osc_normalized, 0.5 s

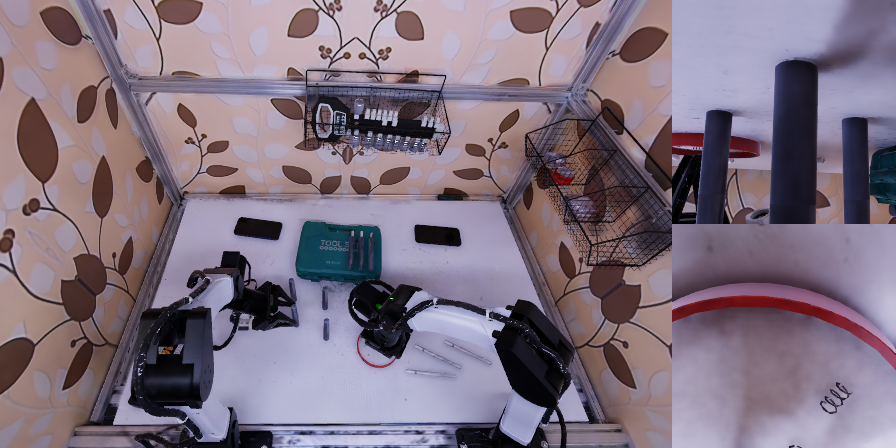R 211 -48 30, 2 3 -100, -51 -86 -4, 21. L 282 178 78, 5 -76 -65, 99 10 -3, 46. Camera -107 92 909, 63 -3 -77, -2 -100 3

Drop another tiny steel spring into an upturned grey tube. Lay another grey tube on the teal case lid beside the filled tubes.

[0.000, 0.000, 0.000, 0.000, 0.000, 0.000, 0.56, -0.001, -0.002, 0.001, -0.001, -0.005, 0.004, -0.01]
